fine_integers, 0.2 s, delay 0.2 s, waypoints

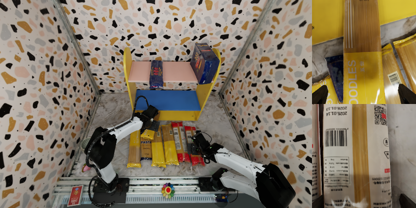R 208 -223 23, 46 -2 -89, -3 -100 0, 94. L 344 89 96, 43 -11 -90, -28 -96 -1, 94. Camera -126 59 880, 65 -2 -76, -1 -100 1
20836,-22329,2346,30420,-521,7444,9421,34424,8905,9557,29775,-4246,6984,9428

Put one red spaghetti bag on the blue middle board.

20512,-24740,1969,30468,-153,7230,9466,34462,8852,9569,29764,-4305,7065,9484
